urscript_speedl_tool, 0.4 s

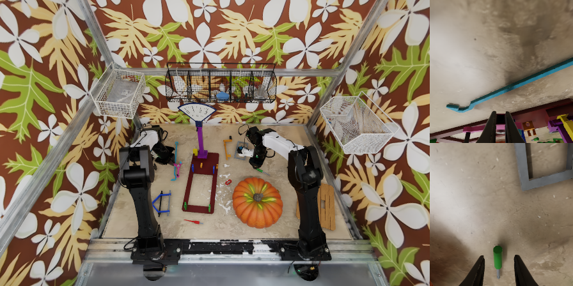R 230 842 521, 7 100 -1, 50 -2 87, 33. L -230 835 527, 32 95 -3, 41 -11 91, 10. Camera 881, 0 78 63, 100 0 0

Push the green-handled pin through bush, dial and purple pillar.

speedl(in_tool([0.000, 0.002, -0.002, -0.01, -0.01, 0.00]), a=5) # right
rq_move(167) # right
speedl(in_tool([0.000, 0.000, 0.000, 0.00, 0.00, 0.00]), a=5) # left
rq_move(255) # left
